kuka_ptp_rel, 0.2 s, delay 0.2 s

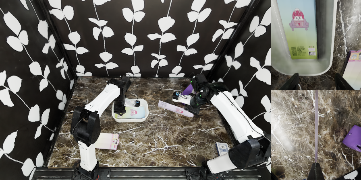R joints 14 87 88 -78 -5 -53, 296 -216 212, 20 15 -97, 91 -41 12, 0. L joints -22 108 96 -75 -2 67, 339 160 132, 4 -1 -100, -100 2 -4, 60. Camera -119 87 878, 64 -2 -77, -1 -100 2

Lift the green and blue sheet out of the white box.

L: PTP_REL {A1 -0.45, A2 3.92, A3 3.57, A4 -0.37, A5 0.08, A6 -1.06}
L: GRIP(70.6)
